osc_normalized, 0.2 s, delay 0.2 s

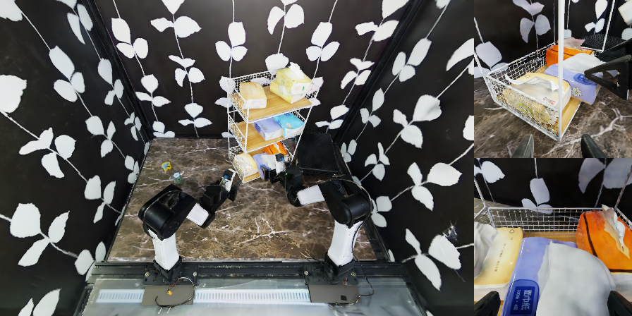R 463 -120 100, 89 36 -27, 38 -93 0, 95. L 365 60 114, 82 -55 -18, -56 -83 0, 40. Camera -128 66 870, 64 -1 -77, 0 -100 1

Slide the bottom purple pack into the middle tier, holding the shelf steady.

[-0.001, -0.001, -0.100, 0.010, -0.012, 0.003, -1.00, 0.000, 0.000, 0.000, 0.000, 0.000, 0.000, 0.16]
